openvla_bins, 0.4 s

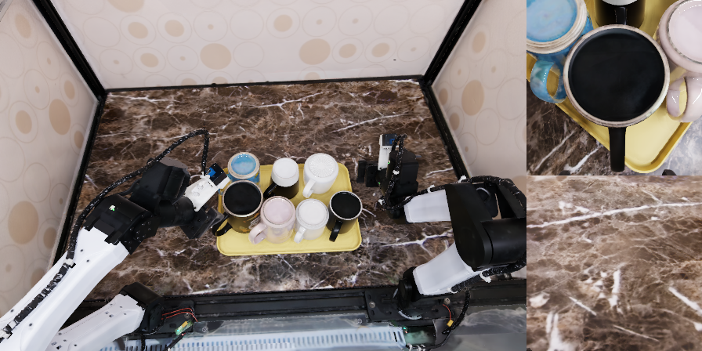R 327 -41 927, 5 -48 87, 100 -4 -8, 93. L -116 75 726, 47 5 88, 65 66 -38, 50. Camera 837, -2 -51 -86

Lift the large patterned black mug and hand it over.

128 128 128 128 128 128 255 136 154 176 121 126 132 135
